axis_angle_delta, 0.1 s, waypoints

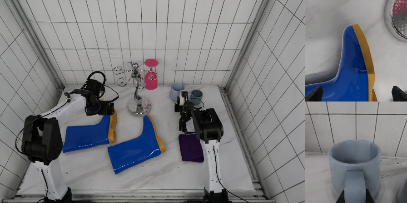R 604 -233 55, 99 10 -13, 10 -99 1, 20. L 444 203 118, 35 -13 -93, -7 -99 12, 92. Camera -136 -57 886, 65 0 -76, 0 -100 0

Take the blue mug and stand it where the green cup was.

right position: 0.2 0.3 0.2; rotation: 0.78 -0.39 0.49 1.0; gripper: 5.9
left position: 0.1 0.0 -0.4; rotation: -0.65 0.69 0.32 0.4; gripper: 9.2
